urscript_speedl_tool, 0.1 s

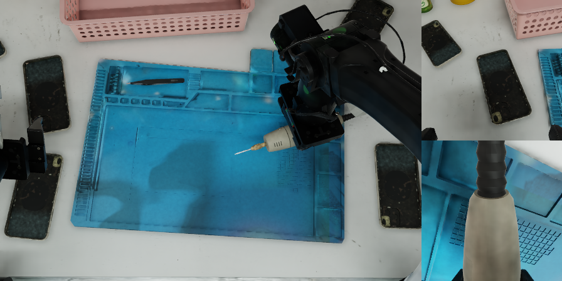R 146 796 284, -3 100 -7, 31 -6 -95, 35. L -302 733 276, -1 59 81, 100 8 -5, 87. Camera 859, 0 95 32, 100 0 0

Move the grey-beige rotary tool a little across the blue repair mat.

speedl(in_tool([0.019, -0.004, 0.030, 0.01, 0.00, 0.40]), a=5) # right
rq_move(255) # right
speedl(in_tool([-0.089, 0.027, -0.083, -0.14, -0.20, -0.03]), a=5) # left
rq_move(0) # left
